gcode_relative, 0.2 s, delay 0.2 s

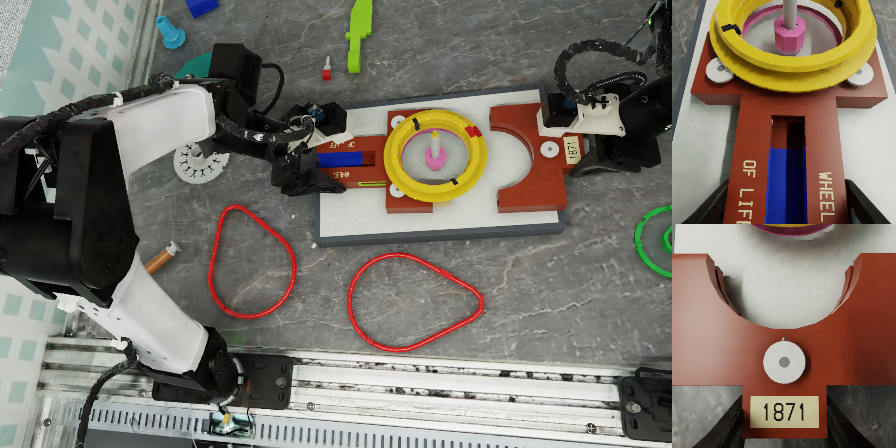R 320 -172 47, -3 52 -85, 100 6 -1, 50. L 313 156 48, 2 -71 -70, -100 -2 -1, 72. Camera -1 3 712, 31 21 -93, 7 -98 -20

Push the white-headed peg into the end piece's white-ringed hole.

T1 G91 G1 X-0.5 Y5.9 Z-0.1 A0.1 B0.0 C0.2 S10.0
T2 G91 G1 X0.0 Y0.0 Z0.0 A0.0 B0.0 C0.0 S31.1
